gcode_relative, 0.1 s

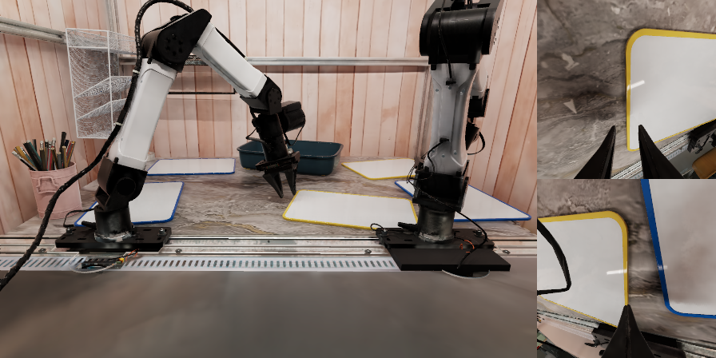R 139 -342 37, 7 31 -95, -26 -91 -31, 0. L 221 -35 34, -9 -28 -96, -26 -92 29, 31. Camera -591 5 314, 96 1 -29, 1 -100 0

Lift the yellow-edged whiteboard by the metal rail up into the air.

T1 G91 G1 X-1.2 Y0.3 Z-4.9 A0.1 B0.2 C-0.1 S0.0
T2 G91 G1 X0.2 Y-1.0 Z-4.0 A0.0 B0.0 C0.0 S30.4
